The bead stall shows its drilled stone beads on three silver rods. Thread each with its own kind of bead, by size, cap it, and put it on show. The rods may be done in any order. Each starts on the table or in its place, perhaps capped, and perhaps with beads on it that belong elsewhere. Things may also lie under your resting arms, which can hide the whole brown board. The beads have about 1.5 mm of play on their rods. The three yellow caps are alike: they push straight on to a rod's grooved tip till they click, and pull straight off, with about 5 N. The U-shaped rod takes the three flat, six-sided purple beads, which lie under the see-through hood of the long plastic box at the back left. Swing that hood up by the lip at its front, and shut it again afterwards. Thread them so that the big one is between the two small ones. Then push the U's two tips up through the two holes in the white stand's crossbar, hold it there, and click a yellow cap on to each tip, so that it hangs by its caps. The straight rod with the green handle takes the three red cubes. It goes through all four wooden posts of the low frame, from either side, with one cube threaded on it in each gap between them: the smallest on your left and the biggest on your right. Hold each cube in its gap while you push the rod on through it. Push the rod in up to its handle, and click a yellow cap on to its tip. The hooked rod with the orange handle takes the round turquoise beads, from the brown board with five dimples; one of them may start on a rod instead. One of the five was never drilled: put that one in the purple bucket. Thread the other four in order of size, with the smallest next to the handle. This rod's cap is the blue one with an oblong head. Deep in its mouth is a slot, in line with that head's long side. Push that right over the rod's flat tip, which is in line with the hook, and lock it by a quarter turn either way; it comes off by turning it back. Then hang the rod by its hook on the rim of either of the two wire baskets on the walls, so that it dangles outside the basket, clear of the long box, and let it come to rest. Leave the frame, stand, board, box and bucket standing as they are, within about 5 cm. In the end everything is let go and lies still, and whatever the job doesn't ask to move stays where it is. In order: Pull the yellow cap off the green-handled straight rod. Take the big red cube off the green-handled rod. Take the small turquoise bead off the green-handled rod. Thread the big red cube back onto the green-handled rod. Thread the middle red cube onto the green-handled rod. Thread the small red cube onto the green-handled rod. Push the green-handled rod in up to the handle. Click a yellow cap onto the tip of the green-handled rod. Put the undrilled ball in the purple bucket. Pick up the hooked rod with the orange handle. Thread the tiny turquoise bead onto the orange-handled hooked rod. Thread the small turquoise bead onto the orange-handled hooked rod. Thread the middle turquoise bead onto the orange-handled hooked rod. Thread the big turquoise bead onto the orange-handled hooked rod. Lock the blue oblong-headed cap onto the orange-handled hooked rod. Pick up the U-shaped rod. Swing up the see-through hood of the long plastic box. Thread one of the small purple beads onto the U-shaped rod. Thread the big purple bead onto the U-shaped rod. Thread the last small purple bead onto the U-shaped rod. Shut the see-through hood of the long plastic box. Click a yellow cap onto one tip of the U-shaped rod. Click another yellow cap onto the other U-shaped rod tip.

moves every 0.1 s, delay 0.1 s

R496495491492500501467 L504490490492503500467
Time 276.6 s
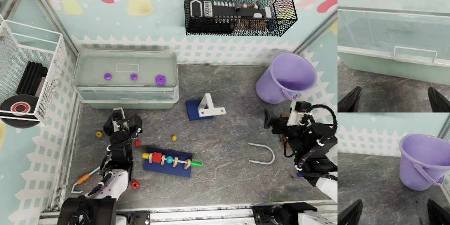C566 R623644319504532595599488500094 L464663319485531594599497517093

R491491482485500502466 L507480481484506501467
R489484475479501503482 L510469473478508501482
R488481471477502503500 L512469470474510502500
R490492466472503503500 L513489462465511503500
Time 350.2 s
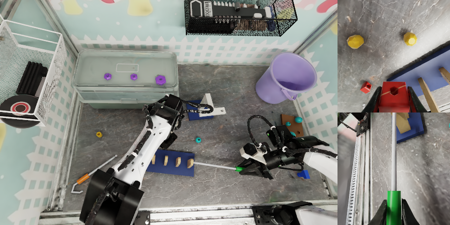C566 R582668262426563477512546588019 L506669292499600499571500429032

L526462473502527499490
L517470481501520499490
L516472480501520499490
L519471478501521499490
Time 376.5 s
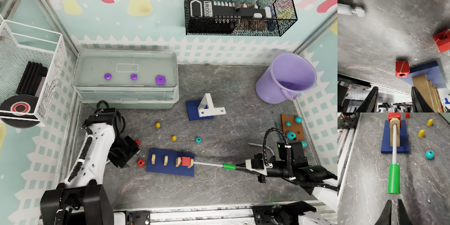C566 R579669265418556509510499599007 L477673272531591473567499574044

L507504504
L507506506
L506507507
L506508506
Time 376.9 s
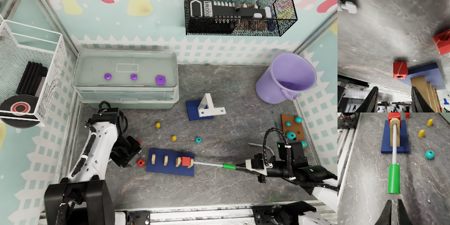C566 R579669265418556509510499599007 L479674273532591472566500575044

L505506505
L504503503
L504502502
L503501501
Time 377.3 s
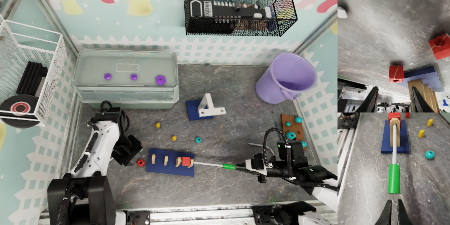C566 R579669265418556509510499599007 L479676274532591472566500575044

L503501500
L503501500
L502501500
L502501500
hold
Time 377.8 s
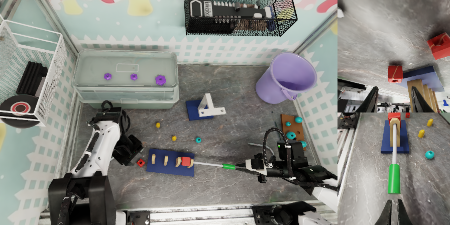C566 R579669265418556509510499599007 L480676274532591472566500575044

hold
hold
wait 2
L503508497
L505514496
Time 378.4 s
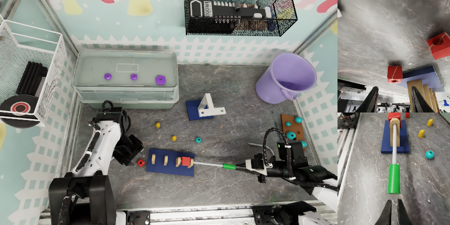C566 R579669265418556509510499599007 L480676274531591472567500575044

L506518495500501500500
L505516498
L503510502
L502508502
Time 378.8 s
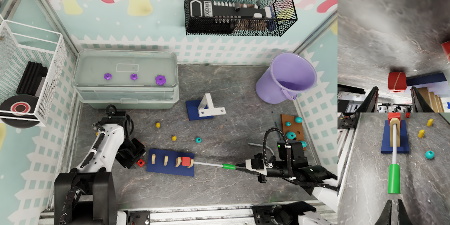C566 R579669265418556509510499599007 L482681271531590470568501574044

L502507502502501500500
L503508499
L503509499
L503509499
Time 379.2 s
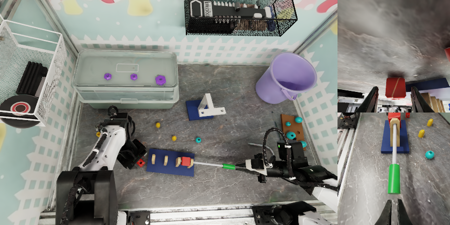C566 R579669265418556509510499599007 L483684271531591471568500573044

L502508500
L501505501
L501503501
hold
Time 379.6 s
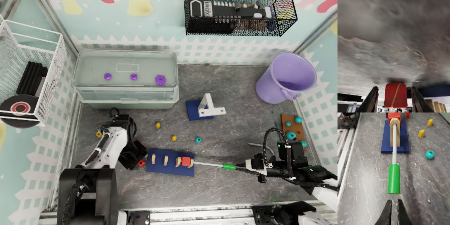C566 R579669265418556509510499599007 L483686271531591471568500573044

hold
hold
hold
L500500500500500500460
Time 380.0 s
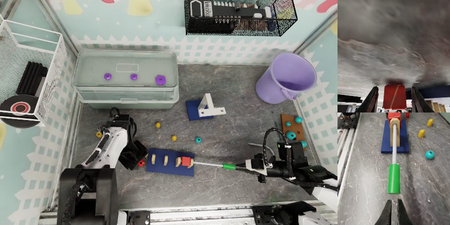C566 R579669265418556509510499599007 L484686271531591472568500573044

L500500500500500500460
L500499500500500500476
L500499500499500500475
L500499500499500500475
L500484500
L500468500
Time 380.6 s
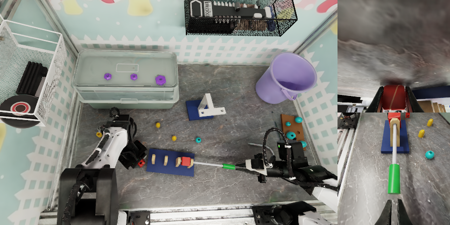C566 R579669265418556509510499599007 L484686271531591472568500573026

L499464511506504501490
L499465521513508502490
L497472526519512503490
L494478527521514504490
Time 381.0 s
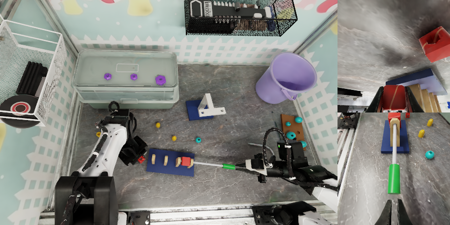C566 R579669265418556509510499599007 L484679275530592476570495571026

L490482528524515504490
L488483533527516505490
L487483535529517505490
L485485534530517505490
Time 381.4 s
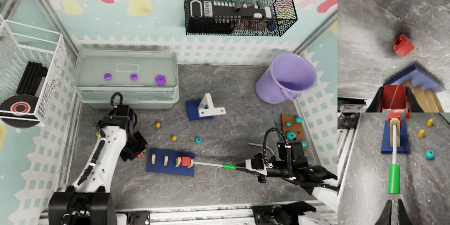C566 R579669265418556509510499599007 L483675281526596490579485560026

L484488531529517505490
L482489529530516506490
L481488530530516506490
L481486531531517506490
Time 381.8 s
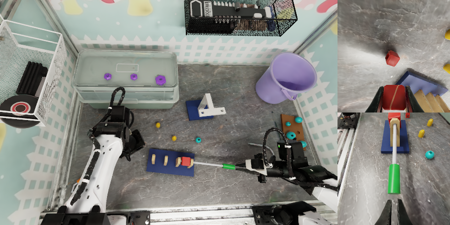C566 R579669265418556509510499599007 L480673287523597508587476544026

L480486532532517506490
L480486531533517506490
L480486530533517506490
L481484531534518506490
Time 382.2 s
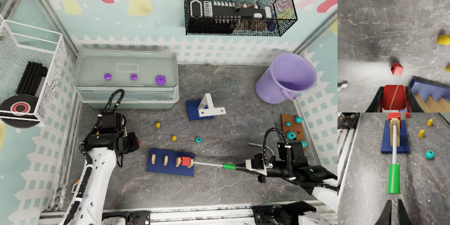C566 R579669265418556509510499599007 L475673290521595523592472528026

L483483531535519506490
L484483530535519506490
L485482529536519506490
L485481529537519506490
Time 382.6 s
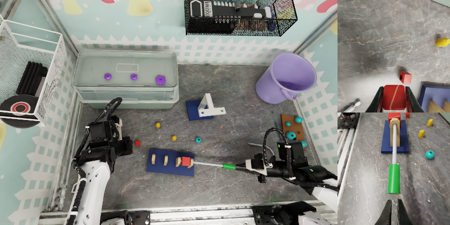C566 R579669265418556509510499599007 L469675292524588542595471507026

L486480528537519507490
L487479527538520507490
L488478526539520508490
L489478524539520508490
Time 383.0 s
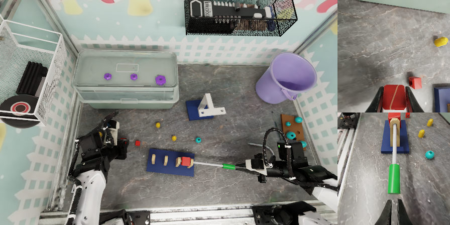C566 R579669265418556509510499599007 L465677294528578555596472490026

L491480522539520509490
L493482520538520509490
L495485517538520509490
L496485515538519510490
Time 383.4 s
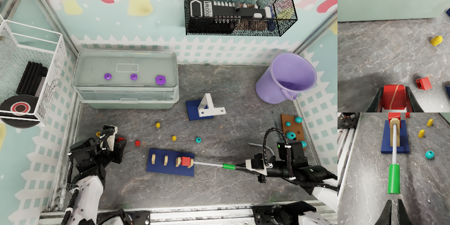C566 R579669265418556509510499599007 L463679295537562569593480469026

L496485515532515509490
L497484516526511509490
L496482517521508509490
L495485514517505508490
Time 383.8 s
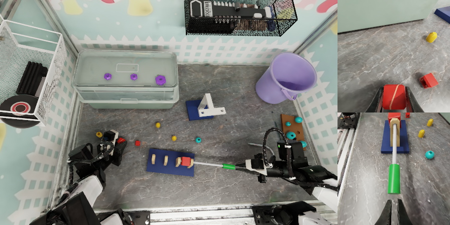C566 R579669265418556509510499599007 L463682296543550575589488456026

L496490510513504506490
L496493508511503505490
L496494508511502505490
L495492508511502505490
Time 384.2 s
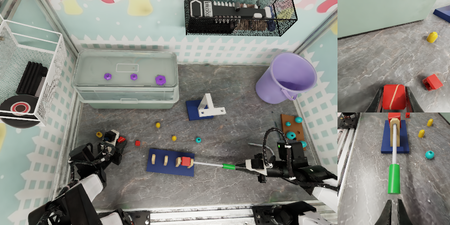C566 R579669265418556509510499599007 L463683297544548576588491454026

L495489508510502505490
L495487508510502505490
L495487508509502505490
L495487508509501505490
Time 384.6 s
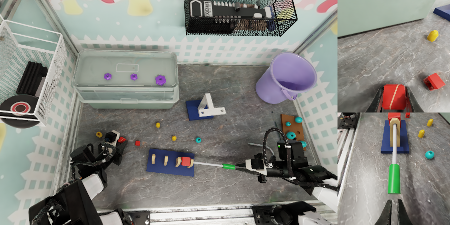C566 R579669265418556509510499599007 L463684298544547576588492454026

L495487507509501504490
L496488507508501504490
L497490505506501503490
L499494503504501502490
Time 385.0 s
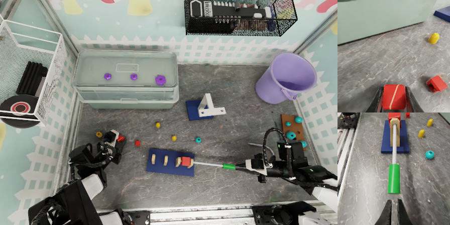C566 R579669265418556509510499599007 L462682299543545578588496453026

L499496502
L499497501
hold
hold
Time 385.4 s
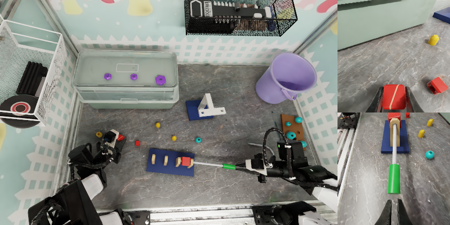C566 R579669265418556509510499599007 L462681300544543579588499452026

hold
hold
hold
hold
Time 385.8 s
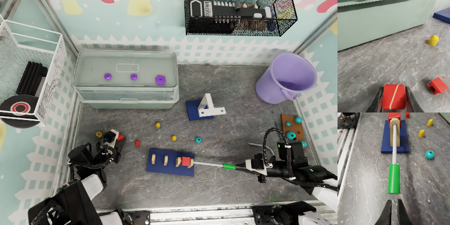C566 R579669265418556509510499599007 L462680300543542579588500452026

hold
L501504500
L501508500
L502511500500501500490
L503515500
L503512499
L503507500
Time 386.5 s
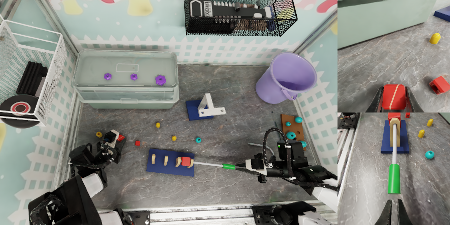C566 R579669265418556509510499599007 L462683300544543579588500452026

L502503501
L503504500
L503505499499501499523
L503505499499501499523
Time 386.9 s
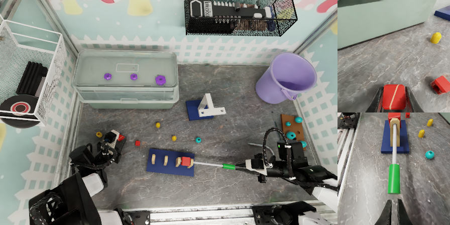C566 R579669265418556509510499599007 L461683300543542580588501452026

L503505499499501499521
L502503499
L501502499
hold
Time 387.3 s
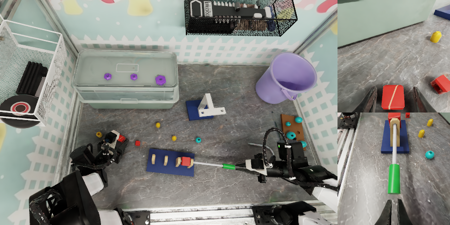C566 R579669265418556509510499599007 L462683300544542580588500452048

hold
L498487495
L494473490
L495467489495500503500
L495470490490500505500
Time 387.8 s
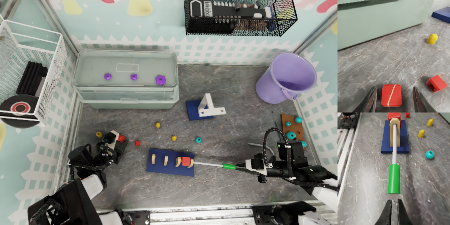C566 R579669265418556509510499599007 L461679299544542580587502451048

L499484492481500507500
L499497490473498508500
L501504489469497510500
L500505488469496512500
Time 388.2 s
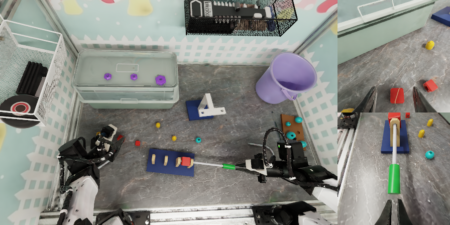C566 R579669265418556509510499599007 L460669300541552575586504450048

L498504488469496513500
L496501488470495514500
L495500489471495515500
L495503489470495516500
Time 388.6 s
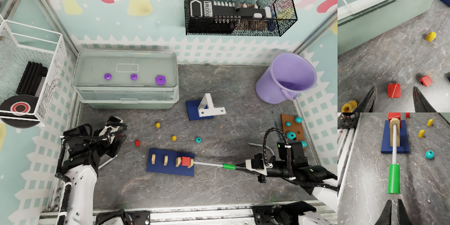C566 R579669265418556509510499599007 L462668300534573560586502449048

L495507487469494515500
L493506487469494516500
L492505487470493516500
L492505487471494517500
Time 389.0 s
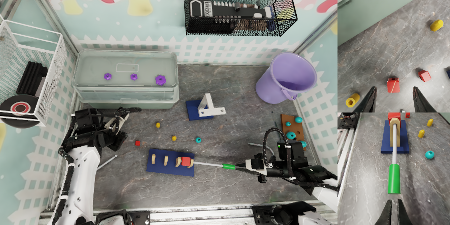C566 R579669265418556509510499599007 L463668301523589539586501448048

L491506485471494517500
L491507484471494517500
L490508483477494514500
L490507482482495511500
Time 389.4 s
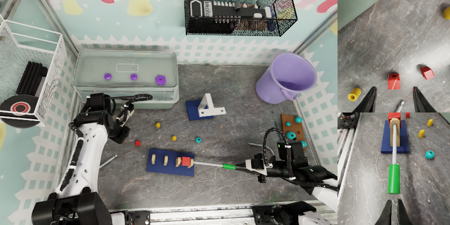C566 R579669265418556509510499599007 L463671302510598518586500449048

L490506482487495509500
L491504487490496508500
L492504492492497507500
L494504493492497506500
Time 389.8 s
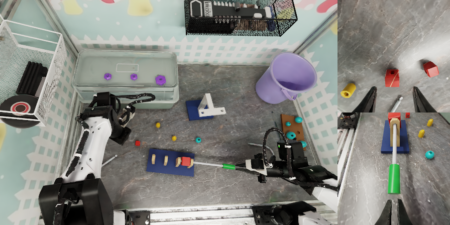C566 R579669265418556509510499599007 L462675299504600507587500451048

L494501494493498505500
L495498494495498505500
L495495494496498504500
L495495494496498504500
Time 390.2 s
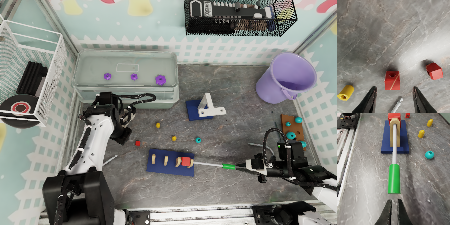C566 R579669265418556509510499599007 L462677299502600504587500451048

L495495494496498504500
L495495494496498504500
L496496495497498503500
L497498495497498502500
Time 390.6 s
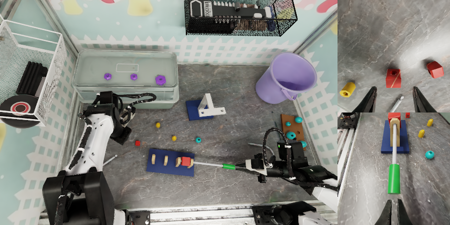C566 R579669265418556509510499599007 L461676299500600502588501452048

L498499496
L499500498
hold
hold
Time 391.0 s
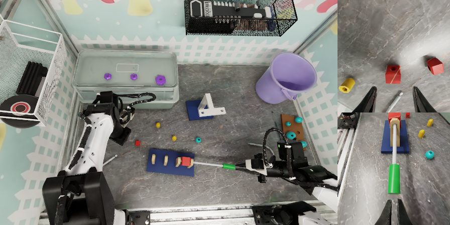C566 R579669265418556509510499599007 L461675298499600500588501453048

hold
L500509502
L499515502
L499520503
L499521502501500499500
L499515502
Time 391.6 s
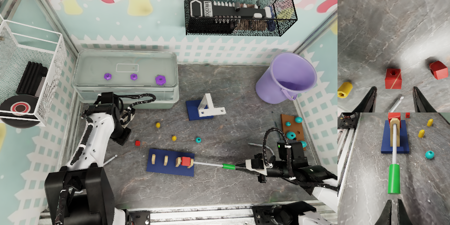C566 R579669265418556509510499599007 L461679298499600499588500453048

L499513503
L499511503
L499514501
L499515500
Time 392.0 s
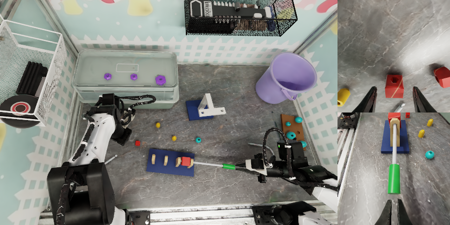C566 R579669265418556509510499599007 L461682299499600499588501453048

L499515500
L499513500
L499509500
L499507500
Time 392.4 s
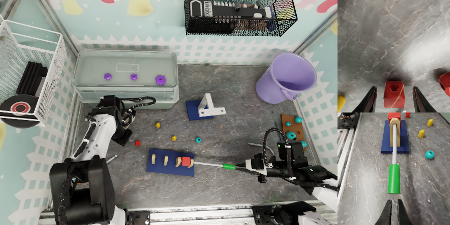C566 R579669265418556509510499599007 L461685299499600499588501453048

L499505500
L499505499
L499505498
L499505498
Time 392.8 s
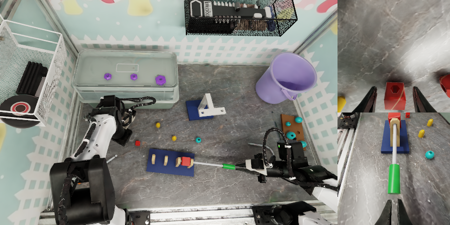C566 R579669265418556509510499599007 L461685299499600500588501453048

L499504498
L499502500
hold
hold
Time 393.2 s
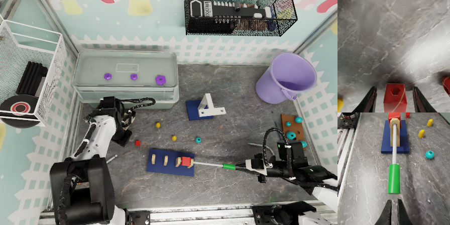C566 R579669265418556509510499599007 L460686299499600500588501453048

hold
hold
hold
L501500499500500500460
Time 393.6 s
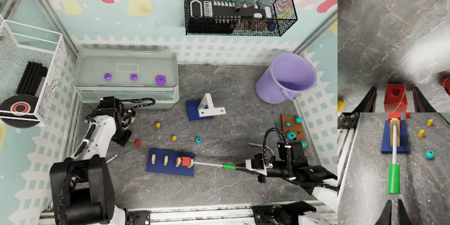C566 R579669265418556509510499599007 L460686299499600500588501453048

L501500499500500500460
L500500500500500500471
L500500500500500500475
L500500500500500500475
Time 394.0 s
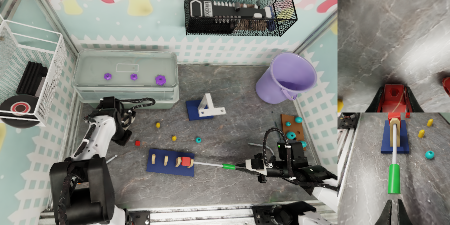C566 R579669265418556509510499599007 L460686299499600500588501453026

L501500500500500500475
L501484499
L500468498
L505461497500507500490
L508455498502514500490
L519455493503522500490
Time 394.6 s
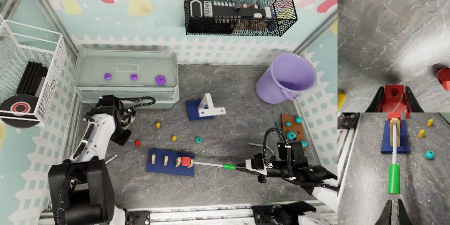C566 R579669265418556509510499599007 L460682298500600498587500451026

L528458487501526500490
L536461483501526500490
L537462482501524500490
L532465482501520500490
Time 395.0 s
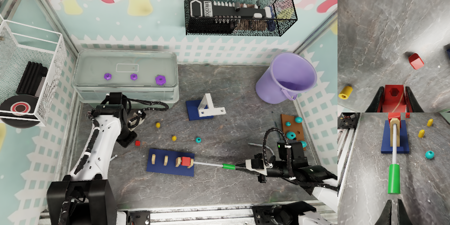C566 R579669265418556509510499599007 L469673295499600499573500432026

L532467482502518500490
L534468482502517500490
L537468481502517500490
L526473486502512500490
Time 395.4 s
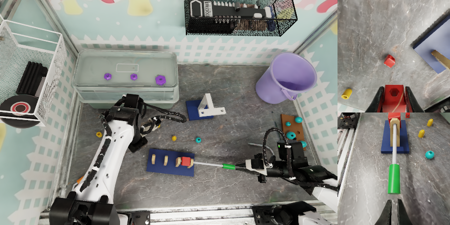C566 R579669265418556509510499599007 L481666289499600499558499418026

L525474486502511500490
L527474485502512500490
L534471482503515499490
L527474486503511499490
